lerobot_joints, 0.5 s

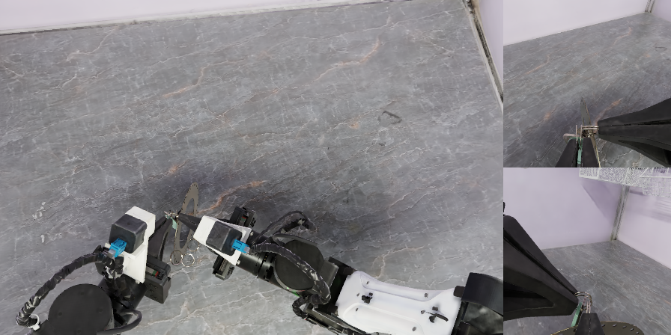R joints 57 102 34 67 -2 -7, 251 87 172, 52 85 -1, 85 -52 12, 2. L joints -43 45 22 0 -13 -5, 244 122 177, 80 -46 -38, -50 -87 -1, 3. Camera 127 3 741, 33 -3 -94, -11 -99 0
{"right_j1.pos": 56.7, "right_j2.pos": 102.4, "right_j3.pos": 34.1, "right_j4.pos": 67.1, "right_j5.pos": -2.1, "right_j6.pos": -6.5, "right_grip.pos": 2, "left_j1.pos": -43.0, "left_j2.pos": 44.7, "left_j3.pos": 22.1, "left_j4.pos": 0.3, "left_j5.pos": -13.0, "left_j6.pos": -5.0, "left_grip.pos": 3}

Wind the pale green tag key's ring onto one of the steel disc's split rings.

{"right_j1.pos": 56.3, "right_j2.pos": 102.0, "right_j3.pos": 34.1, "right_j4.pos": 66.4, "right_j5.pos": -3.2, "right_j6.pos": -6.6, "right_grip.pos": 0, "left_j1.pos": -43.1, "left_j2.pos": 44.4, "left_j3.pos": 22.1, "left_j4.pos": 0.6, "left_j5.pos": -13.3, "left_j6.pos": -4.9, "left_grip.pos": 0}
